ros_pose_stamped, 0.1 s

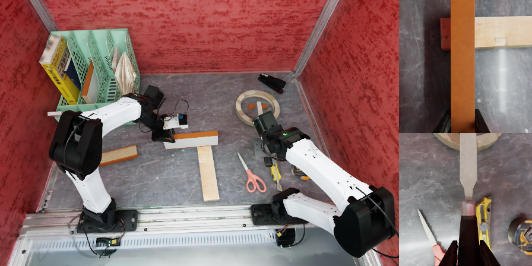R 220 -276 120, 42 -19 -89, -7 -98 18, 22. L 296 79 86, -5 -49 -87, -100 -1 6, 22. Camera -164 -1 848, 53 -3 -85, -4 -100 1
right_pose: {position: {x: 0.2203, y: -0.2764, z: 0.1195}, orientation: {x: 0.971, y: -0.017, z: 0.220, w: 0.095}}
right_gripper: {position: 0.0217}
left_pose: {position: {x: 0.2961, y: 0.0794, z: 0.0864}, orientation: {x: 0.694, y: -0.673, z: 0.159, w: 0.199}}
left_gripper: {position: 0.0219}

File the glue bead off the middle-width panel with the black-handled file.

right_pose: {position: {x: 0.2553, y: -0.2817, z: 0.1314}, orientation: {x: 0.967, y: 0.019, z: 0.248, w: 0.062}}
right_gripper: {position: 0.0000}
left_pose: {position: {x: 0.2949, y: 0.0857, z: 0.1447}, orientation: {x: 0.685, y: -0.674, z: 0.193, w: 0.200}}
left_gripper: {position: 0.0000}
